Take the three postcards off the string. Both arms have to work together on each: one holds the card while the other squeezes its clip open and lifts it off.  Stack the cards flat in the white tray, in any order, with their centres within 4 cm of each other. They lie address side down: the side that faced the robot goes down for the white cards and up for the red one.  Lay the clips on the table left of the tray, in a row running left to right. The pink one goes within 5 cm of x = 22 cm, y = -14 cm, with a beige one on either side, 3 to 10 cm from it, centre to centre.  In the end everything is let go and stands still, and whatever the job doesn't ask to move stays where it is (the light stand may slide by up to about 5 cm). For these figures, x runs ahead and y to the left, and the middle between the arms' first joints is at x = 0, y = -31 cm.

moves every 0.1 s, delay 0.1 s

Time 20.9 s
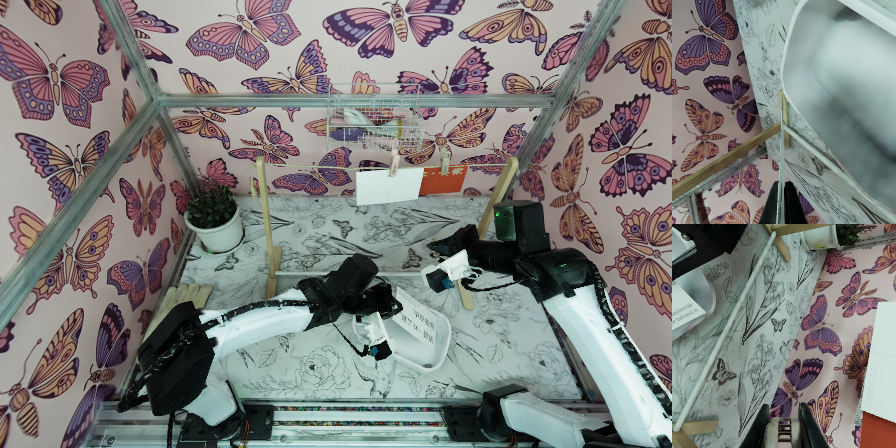C550 R554640352441560555467421551018 L541674334580558517440580510001

hold
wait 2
L504507498
L507516496500501500500
L505532496
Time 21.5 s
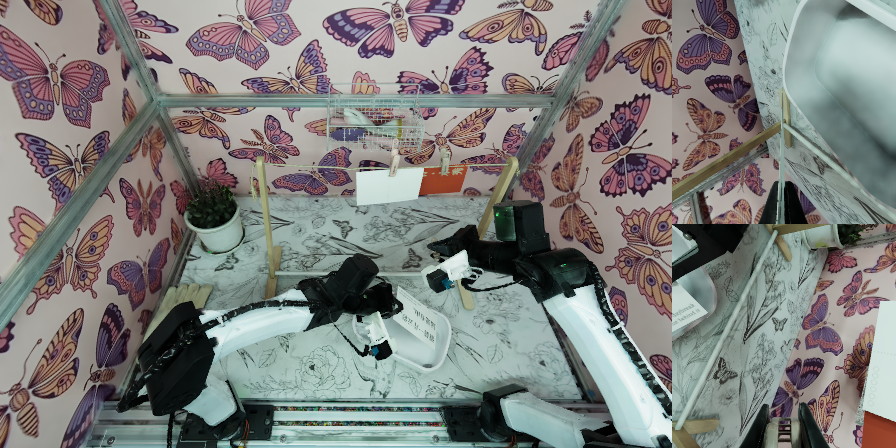C550 R554640352442560555466421551018 L542673334580557517441580511001

L501547497
L497541499
L499533500
L500526501
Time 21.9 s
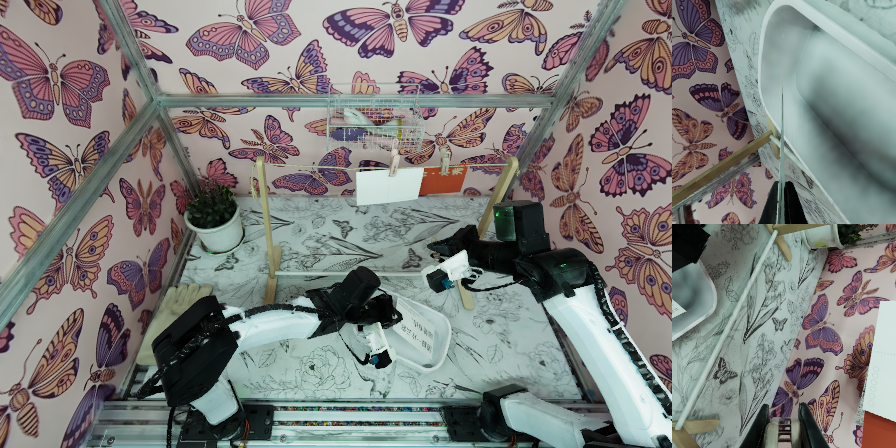C550 R554640352442560555466421551018 L542685332579559516439579510001

L500526501
L498527500
L498520500
L498513500
